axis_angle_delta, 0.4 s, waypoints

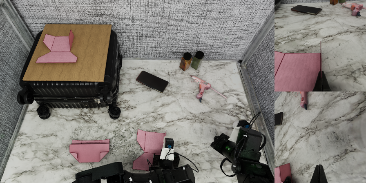R 263 -316 92, 66 11 -74, -38 -80 -46, 0. L 255 -115 21, 91 -8 -42, -9 -100 -2, 0. Camera 2 -10 862, 53 2 -85, 2 -100 -1

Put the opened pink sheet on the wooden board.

right position: 0.0 0.0 0.0; rotation: -0.53 -0.47 0.70 0.7
left position: 0.0 0.7 4.3; rotation: -0.02 0.94 0.33 1.1; gripper: 0.0
